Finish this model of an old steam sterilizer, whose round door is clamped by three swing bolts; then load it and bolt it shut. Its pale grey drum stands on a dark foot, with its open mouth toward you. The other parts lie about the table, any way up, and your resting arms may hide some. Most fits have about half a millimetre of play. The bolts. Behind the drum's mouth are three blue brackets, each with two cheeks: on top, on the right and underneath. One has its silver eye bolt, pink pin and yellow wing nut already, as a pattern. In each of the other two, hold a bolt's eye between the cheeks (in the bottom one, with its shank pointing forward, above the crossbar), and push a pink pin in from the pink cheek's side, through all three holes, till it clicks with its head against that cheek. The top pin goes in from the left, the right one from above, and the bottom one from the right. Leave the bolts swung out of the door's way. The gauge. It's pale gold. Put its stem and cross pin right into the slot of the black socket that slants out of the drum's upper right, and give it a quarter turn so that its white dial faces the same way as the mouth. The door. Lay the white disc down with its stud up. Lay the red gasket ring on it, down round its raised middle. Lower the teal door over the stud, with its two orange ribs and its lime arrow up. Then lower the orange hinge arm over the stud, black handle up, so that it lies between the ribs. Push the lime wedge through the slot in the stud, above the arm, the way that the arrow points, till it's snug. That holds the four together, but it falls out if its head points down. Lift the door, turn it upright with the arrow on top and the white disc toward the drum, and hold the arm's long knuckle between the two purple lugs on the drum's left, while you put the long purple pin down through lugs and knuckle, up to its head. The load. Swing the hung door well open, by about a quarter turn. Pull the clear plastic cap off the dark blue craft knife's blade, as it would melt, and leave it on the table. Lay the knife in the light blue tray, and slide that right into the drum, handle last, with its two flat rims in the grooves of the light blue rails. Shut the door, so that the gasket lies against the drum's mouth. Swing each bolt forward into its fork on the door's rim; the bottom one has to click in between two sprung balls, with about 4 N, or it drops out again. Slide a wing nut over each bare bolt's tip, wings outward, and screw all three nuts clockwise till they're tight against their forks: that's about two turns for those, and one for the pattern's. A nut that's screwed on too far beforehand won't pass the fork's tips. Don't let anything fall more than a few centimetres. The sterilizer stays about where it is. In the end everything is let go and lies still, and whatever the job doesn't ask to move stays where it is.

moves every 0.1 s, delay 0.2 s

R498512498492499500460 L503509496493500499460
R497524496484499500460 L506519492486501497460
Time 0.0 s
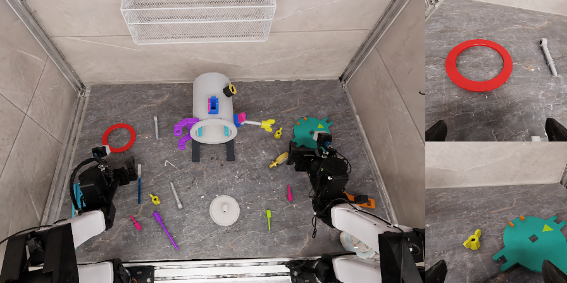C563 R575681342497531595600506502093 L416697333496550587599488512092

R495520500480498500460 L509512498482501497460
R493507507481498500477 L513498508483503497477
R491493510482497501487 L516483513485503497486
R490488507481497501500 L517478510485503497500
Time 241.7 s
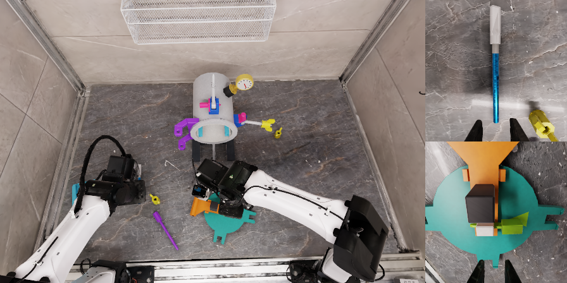C563 R513692292503600500522499597020 L434698304497597525599500512024

R486508505495498505500
R487509505494498504500
R487508504495498504500
R487507504495498504500
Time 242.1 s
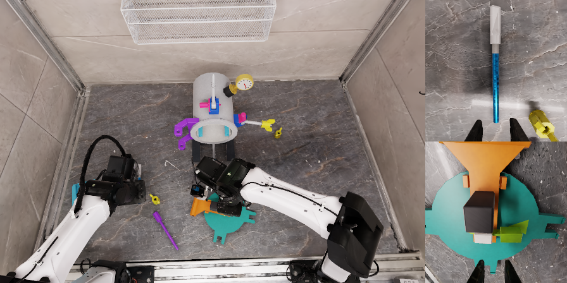C563 R512693293503600498520501598020 L434698304497597525599500512024

R489505502496499504500
R490504502496500504500
R490503501496500504500
R490503500496500504500
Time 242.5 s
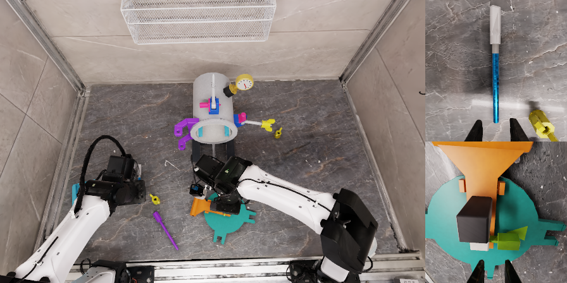C563 R511695294503600497518503598020 L434698304497597525599500512024

R490503500496500504500
R490502500496500504500
R492502501497500503500
R495501500
R497500499
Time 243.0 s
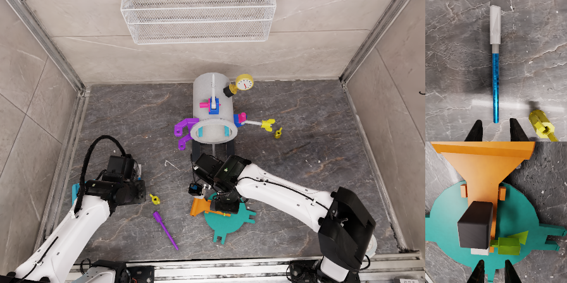C563 R510695294501600495518505598020 L434698304497597525599500512024

hold
hold
hold
hold
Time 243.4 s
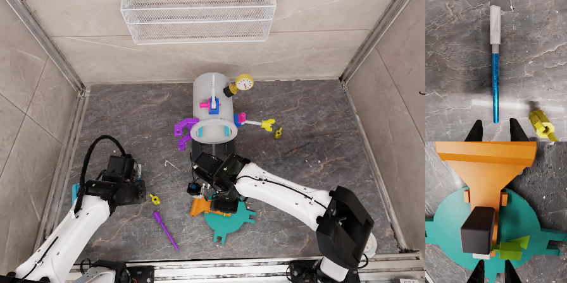C563 R509695294499600493518507598020 L434698304497597525599500512024

hold
R501500500500500500540
R501500500500500500540
R501500500500500500526
R501500500500500500507
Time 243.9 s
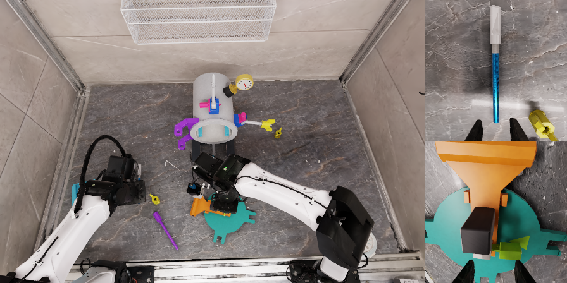C563 R508695294499600493518507598050 L434698304497597525599500512024

hold
hold
hold
hold
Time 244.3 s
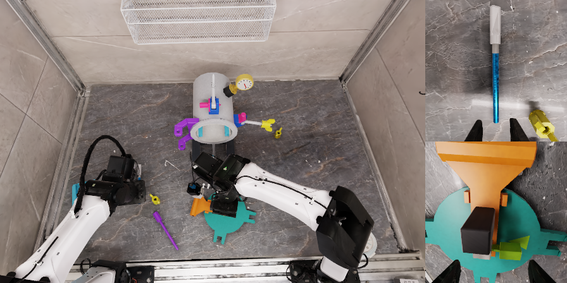C563 R508695294499600493518507598066 L434698304497597525599500512024

R499504501501502501500 L500507508503500499500
R498506502 L500512514505499499500
R498507502501503501500 L499513516506499499500
R502509500500503500500 L499512514505499500500
R504511498499504499500 L499509512504499500500
R505511497499504498500 L498509509
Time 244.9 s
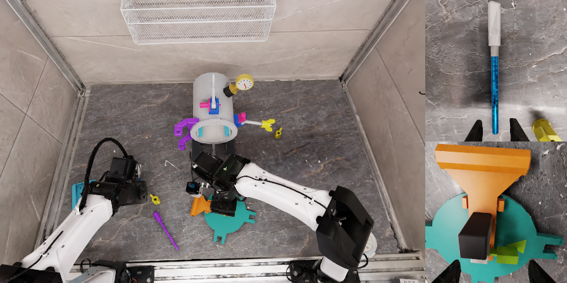C563 R507696295497600495517506598066 L435702305497596526599500512024

R504510497499504498500 L497509506501499500500
R504509497499503498500 L498508505
R505509497499503498500 L498506505
R505510496498503498500 L497506504
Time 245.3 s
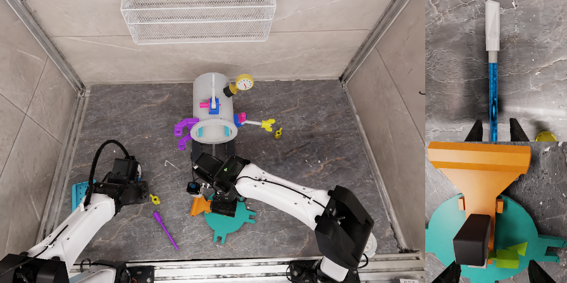C563 R508697295497600495519506598066 L435706306497596527599500512024

R505510496498503498500 L497506503500499500500
R505510496498503498500 L497506503
R505509496498503498500 L497504503
R505508496498502498500 L497501504
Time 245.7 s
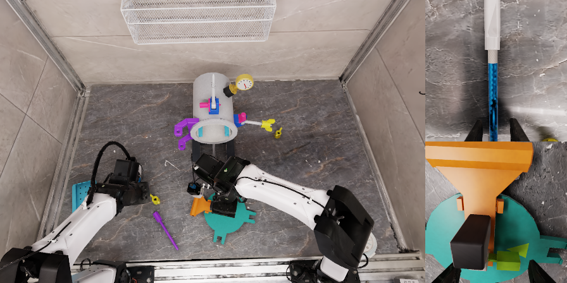C563 R508698295497600495519506598066 L435708306497597526599500512024

R504507497499502498500 L497499504
R504507497499502498500 L497499503
R504507497499502498500 L497499503
R504507497498502498500 L497499503
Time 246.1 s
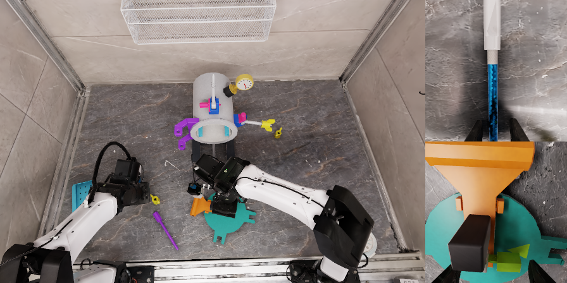C563 R508699295497600494519506598066 L435709306497597525599500512024

R504505497499502498500 L497499503
R502503498 L498500502
R501501499
hold
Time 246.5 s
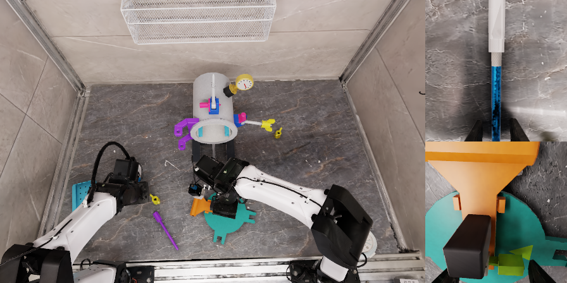C563 R509700294498600493521507598066 L434709306497597526599500513024

hold
hold
R500499501500500500495
R500500501500500500495
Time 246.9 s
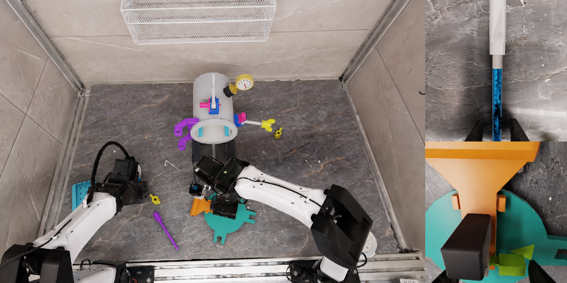C563 R509700294499600493522507597066 L434709306497596526599500513024

R500499500500500500492
R500500500500500500492
R500500500500500500492
R500500500500500500492
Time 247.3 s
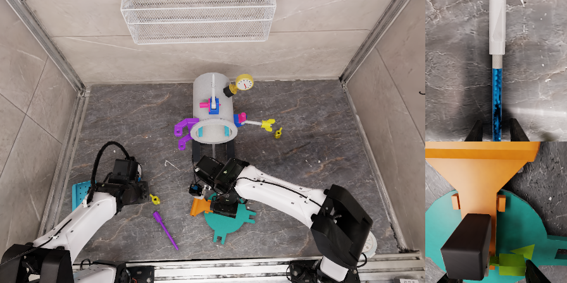C563 R509700294499600493522507597057 L434709306497596526599500513024

R500500500500500500492
R500499501500500500492
R500500501501500500492
R500500501501500500495
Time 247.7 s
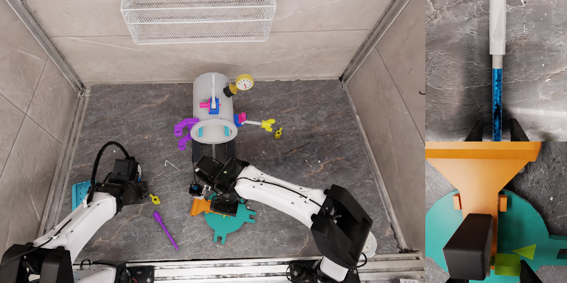C563 R509700294499600493522507597048 L434709306497596526599500513024

R500500501501500500495
R500500501500500500506
hold
hold
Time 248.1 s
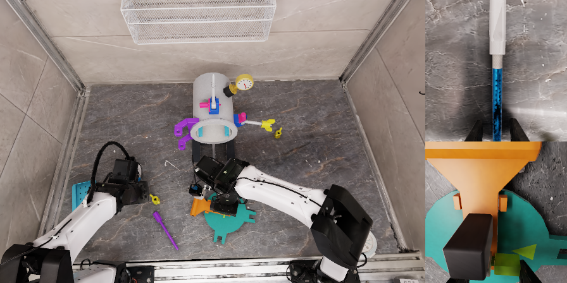C563 R509700294499600493522507597047 L434709306497596526599500513024

hold
R499499501500500500514 L500500500500500500476
R500500500500500500512 L500500500500500500476
R500500500500500500507 L500500500500500500492
R500500500 L500500500500500500494
R500499500 L500500500500500500494
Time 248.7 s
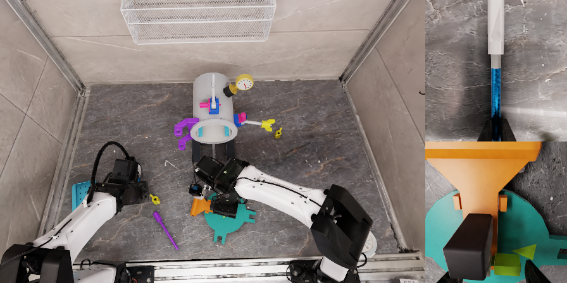C563 R509700294499600493522507597059 L434709306497596526599500513007

R500500500 L500500500500500500494
R503495498499500498500 L500501497498500500494
R507491495498500497500 L499502494
R504481497499501498500 L500498491496501500494
R501473499500501500500 L500493489495501500494
R500469499501503502500 L499486487494503498494
R502470497502504502500 L499478488495504497494
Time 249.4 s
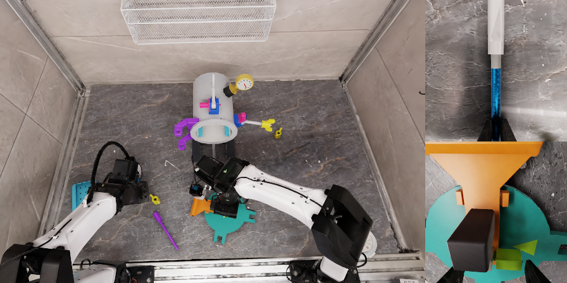C563 R510699293500600492522508597059 L434709306497596526599500513007

R508469492503508503500 L497475484494505494494
R510464490504512504500 L497475483494507492494
R511459488506517507500 L496472477493509489494
R513460486507520509500 L496470471493511487494
